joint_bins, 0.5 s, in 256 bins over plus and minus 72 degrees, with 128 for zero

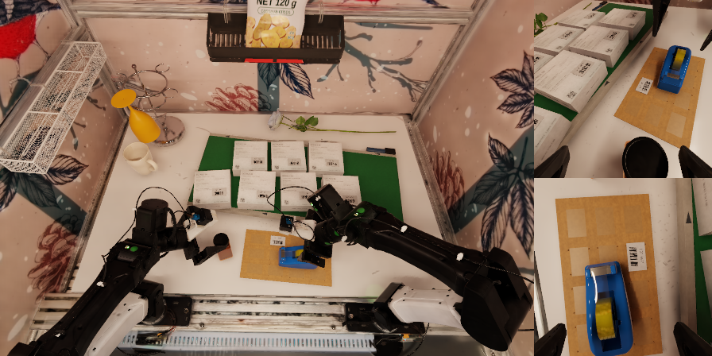R joints 43 72 43 -39 -13 -36, 171 -92 102, 10 42 -90, 99 -15 4, 93. L joints -12 40 15 -16 44 36, 185 148 128, 38 -78 -49, -91 -41 -7, 92. Camera -128 10 886, 54 1 -84, 3 -100 1

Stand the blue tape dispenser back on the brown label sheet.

96 104 126 106 122 119 255 135 129 145 107 133 136 255
